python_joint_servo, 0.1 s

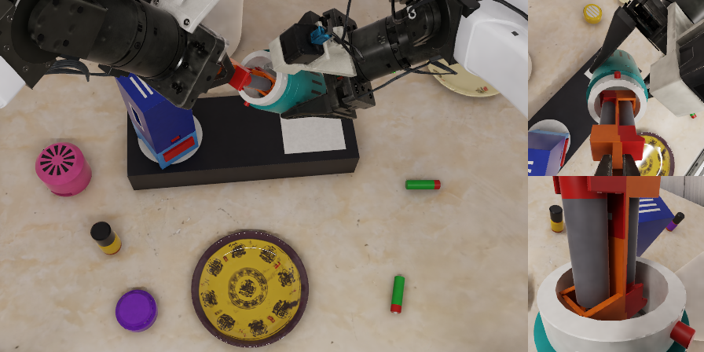R joints 19 110 91 -47 -51 -79, 369 -41 199, 0 82 -57, 94 20 28, 66. L joints -34 98 105 -63 15 2, 325 31 289, 31 -52 -80, -69 -70 19, 6. Camera 3 -2 745, 41 -2 -91, -1 -100 2
right.servo_j([0.337, 1.919, 1.592, -0.826, -0.883, -1.386])
right.gripper.move(0.066)
left.servo_j([-0.602, 1.708, 1.824, -1.094, 0.254, 0.034])
left.gripper.move(0.006)

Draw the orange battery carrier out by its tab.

right.servo_j([0.337, 1.919, 1.592, -0.828, -0.881, -1.387])
right.gripper.move(0.062)
left.servo_j([-0.580, 1.667, 1.874, -1.160, 0.273, 0.057])
left.gripper.move(0.003)
